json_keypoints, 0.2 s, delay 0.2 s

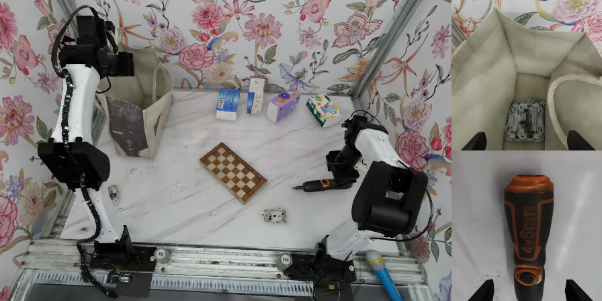R 278 -371 79, -1 -1 -100, -99 -14 1, 61. L 514 348 323, 73 7 -68, 9 -100 0, 68. Camera -150 -14 859, 55 2 -83, 4 -100 0
{"right": {"points": [278.6, -370.2, 199.2, 317.7, -365.5, 78.8, 237.5, -377.2, 79.6]}, "left": {"points": [426.1, 340.2, 404.4, 518.1, 304.5, 323.1, 510.0, 392.2, 323.1]}}

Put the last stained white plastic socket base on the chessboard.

{"right": {"points": [278.7, -370.3, 199.4, 317.8, -365.3, 78.9, 237.2, -377.3, 79.8]}, "left": {"points": [329.7, 329.5, 423.3, 416.8, 314.6, 330.7, 378.3, 394.9, 324.6]}}
